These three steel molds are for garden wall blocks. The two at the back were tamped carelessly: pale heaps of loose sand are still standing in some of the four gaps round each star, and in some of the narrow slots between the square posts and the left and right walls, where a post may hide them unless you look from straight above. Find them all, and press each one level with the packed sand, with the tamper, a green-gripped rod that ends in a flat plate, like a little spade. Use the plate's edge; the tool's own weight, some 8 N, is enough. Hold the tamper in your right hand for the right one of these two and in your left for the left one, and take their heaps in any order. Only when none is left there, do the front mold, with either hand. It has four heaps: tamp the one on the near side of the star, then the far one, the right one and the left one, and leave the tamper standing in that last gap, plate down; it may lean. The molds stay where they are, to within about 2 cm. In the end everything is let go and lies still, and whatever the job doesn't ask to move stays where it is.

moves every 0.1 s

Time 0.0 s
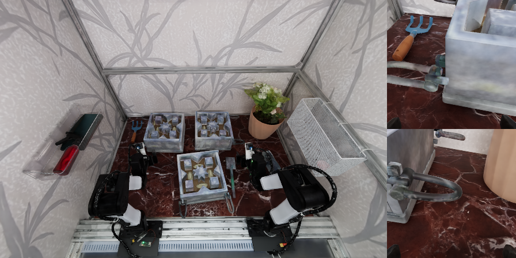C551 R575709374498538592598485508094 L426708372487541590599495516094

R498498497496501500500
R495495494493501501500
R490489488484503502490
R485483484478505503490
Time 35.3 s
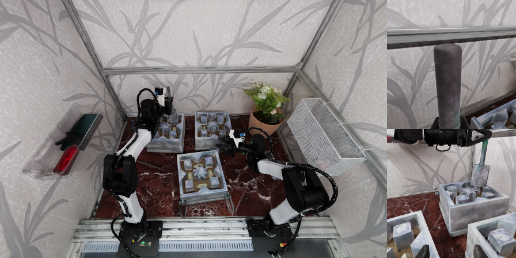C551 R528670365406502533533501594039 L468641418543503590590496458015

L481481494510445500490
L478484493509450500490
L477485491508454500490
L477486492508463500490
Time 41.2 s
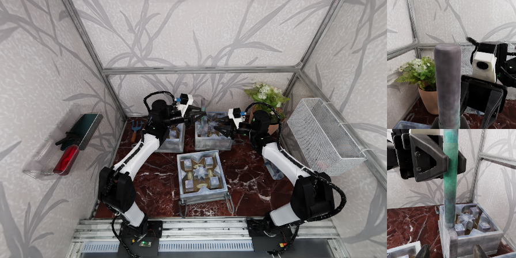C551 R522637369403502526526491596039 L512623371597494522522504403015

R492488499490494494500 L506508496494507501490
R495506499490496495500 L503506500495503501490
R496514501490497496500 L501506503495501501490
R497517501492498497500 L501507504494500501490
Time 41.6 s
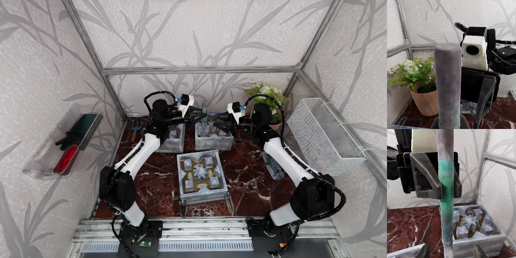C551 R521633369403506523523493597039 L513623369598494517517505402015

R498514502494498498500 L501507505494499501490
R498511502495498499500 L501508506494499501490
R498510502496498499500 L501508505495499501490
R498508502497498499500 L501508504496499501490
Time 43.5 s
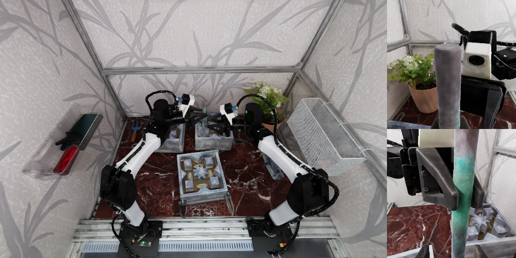C551 R513637368402509516516498599039 L513624371598496518518500402015

R472504514
R478503514499503500500
R488501512500504500500
R496499510500504500500
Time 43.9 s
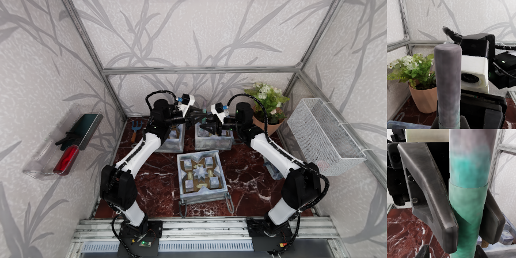C551 R506638369402510516516498599039 L513624371598496518518500402015

R500498508500504500461
R500499507500503500461
R500500505500502501483
R499500503500501501486
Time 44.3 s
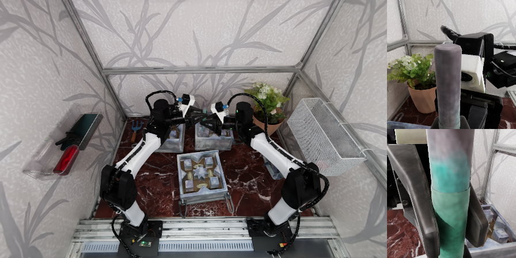C551 R506638371402510519519498598015 L513625370598496517517500401015

R499500503500501501486
R499500503500501501486
R500484500506500503490 L502514503494500502490
R501468496512500505490 L503528506489500504490
R501468495512500505490 L503527506489500504490
R501469496512500505490 L503527506489500504490
R501469495512500505490 L503526505489500504490
R501469495512500505490 L503526505489500504490
R501469495512500505490 L503527505489500504525
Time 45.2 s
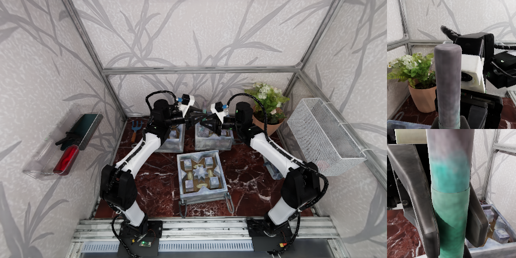C551 R506638371402510519518499598015 L513625371598496518518500402017

R501469495512500505490 L503526505490500504525
R501469495512500505490 L503527505489501504520
R502469495512499505490 L503528503488502505500
R503470495511499505490 L503527502489502505500
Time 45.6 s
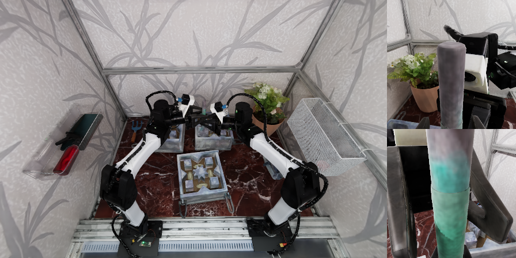C551 R505638372402510520520498598015 L513625371598496519519500402039

R503471495511499505490 L503524502490502504500
R502477496508499504490 L497517501493501503500
R502485496504499502490 L491508499497499502500
R502490502502503501490 L476505496498496503500
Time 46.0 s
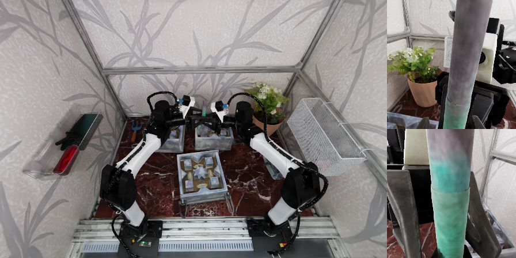C551 R505636372402507520519494598015 L513628371598499519519495402039

R502490508502507502490 L464507492498493504500
R502488523503517503490 L448509489499490506500
R502485536503525504490 L440507486501488506500
R502487550503535506490 L435510482504487506500
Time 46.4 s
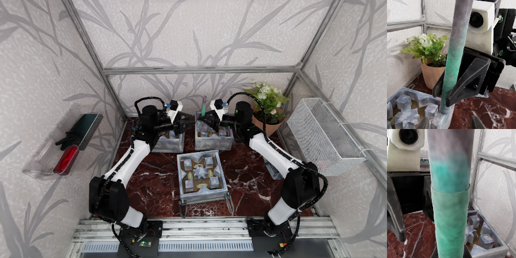C551 R505634376404506529529494596015 L499633370595505530531491405039

R504488562503543507490 L433517479505487507500
R506496575501550508490 L433532479504488508500
R508505585499555508490 L434543481502488508500
R512518590497559508490 L439555481501489508500
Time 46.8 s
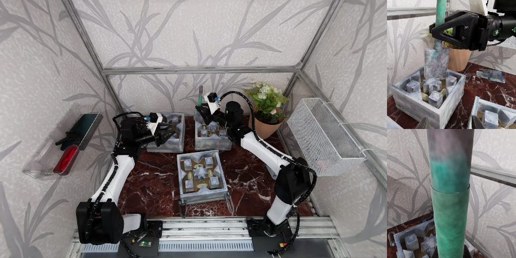C551 R501633395426501567567495574015 L472646364586513550551493414039

R517526589496561507490 L443560481501490508500
R522530583496560506490 L452556482502492508500
R525529575497559504490 L458550483503494508500
R527525562497553503490 L471535486505497506500
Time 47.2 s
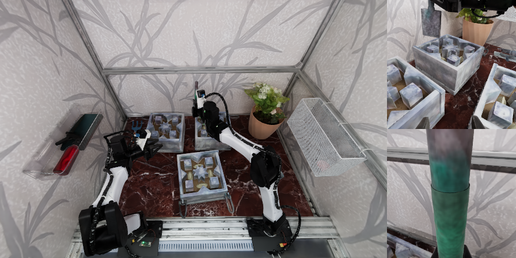C551 R500645420469505595595499531015 L455667360577522560563492423039

R528523551497548502490 L481523489505500505500
R527519534498538501490 L492508492506502503500
R524517522497530500490 L498499495506503502500
R520514509497520498490 L500497496504503501500
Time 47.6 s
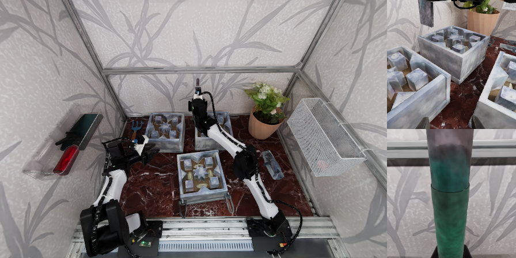C551 R504650433501505600600501499015 L451673358575524562564496424039

R515510503497513498490 L501494497504503500500
R510509499497508498490 L501494497504503500500
R507507499498506499490 L501494497503503500500
R505505499499505499490 L500494498503502500500
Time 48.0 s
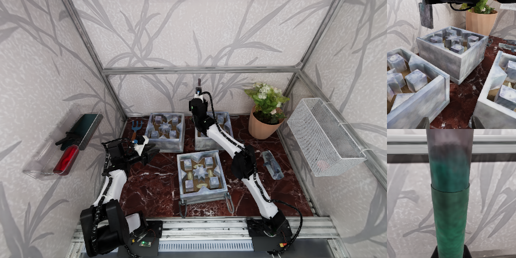C551 R506651433507506600600500493015 L452672358576523561563497423039

R504504499499504499490 L500495499
R503504500499503499490 L500496500
R503505501 L500496500
R502506501 L500497500
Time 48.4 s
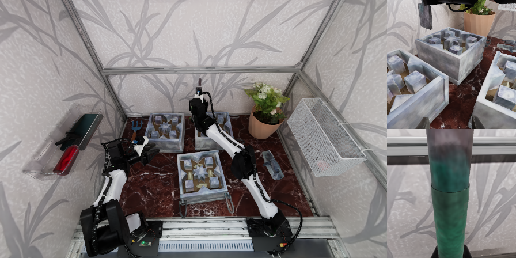C551 R507650433510506599599500490015 L452672357577522560562497422039

R501506501 L499497501
R500506501 L499497501
R500506501 L499498501
R500506501 L500498501
